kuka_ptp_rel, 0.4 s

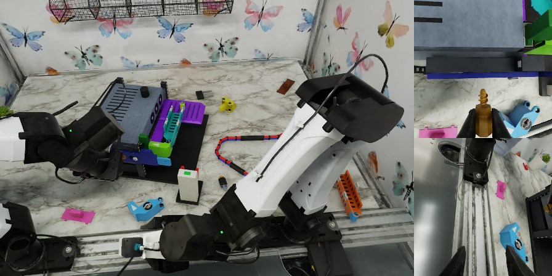R joints 111 82 26 12 37 -6, -24 34 91, 34 77 -54, 88 -6 47, 50. L joints -62 63 38 -41 -18 -44, 160 116 107, 45 -19 -87, -26 -96 8, 19. Camera -307 -70 685, 69 -6 -72, -10 -100 -1

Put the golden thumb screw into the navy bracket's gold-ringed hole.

R: GRIP(49.6)
L: PTP_REL {A1 0.44, A2 0.46, A3 -0.15, A4 1.17, A5 -0.58, A6 0.73}
L: GRIP(0.0)
